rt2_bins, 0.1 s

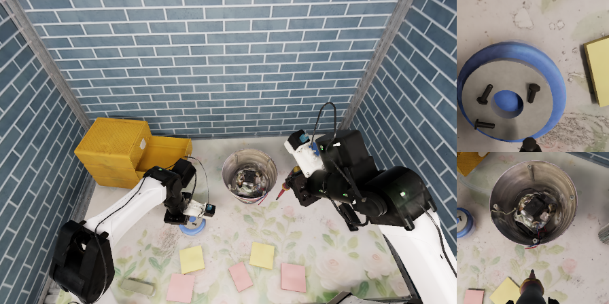R 260 -172 371, 60 31 -74, 45 -89 0, 22. L 302 135 101, 2 -8 -100, -99 16 -3, 2. Camera -57 -2 861, 65 -2 -76, -5 -100 -1

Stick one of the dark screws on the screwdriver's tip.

0 128 128 128 128 128 128 255 126 124 130 116 124 134 255
